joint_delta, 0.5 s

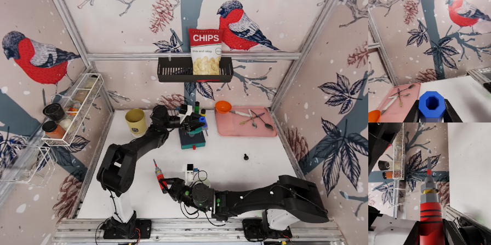R joints 82 89 42 40 19 87, 126 141 214, 46 88 -12, 2 -15 -99, 26. L joints -24 105 72 46 68 -1, 362 -23 319, -2 -100 8, -98 1 -19, 26. Camera -131 57 885, 65 0 -76, 0 -100 0

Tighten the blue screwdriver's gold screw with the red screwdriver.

R500500500500500500474 L441534566643489658474
